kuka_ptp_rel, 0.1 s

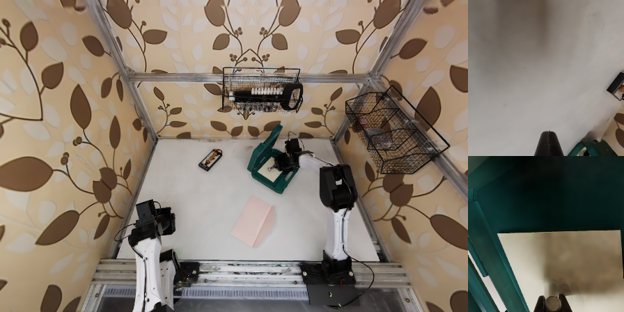R joints 11 127 92 -25 -14 71, 512 -163 29, 42 34 -84, -71 -46 -54, 11. L joints 22 38 26 -47 19 -79, 196 327 95, 59 -11 -80, 81 14 57, 0. Camera -125 61 893, 63 1 -77, 1 -100 0

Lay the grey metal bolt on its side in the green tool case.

R: PTP_REL {A1 -0.02, A2 0.10, A3 0.19, A4 -0.10, A5 -0.02, A6 -0.02}
R: GRIP(0.1)
